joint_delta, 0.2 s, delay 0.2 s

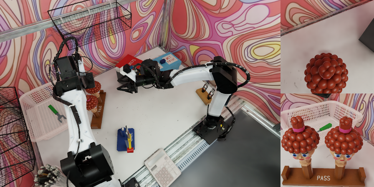R joints 34 100 65 19 -22 -6, 400 34 227, 54 80 -24, 83 -56 0, 49. L joints -14 102 106 -47 9 8, 472 168 288, 66 -32 -67, -43 -90 1, 48. Camera -49 218 805, 48 -33 -81, -59 -81 -1

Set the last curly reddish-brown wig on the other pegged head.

done
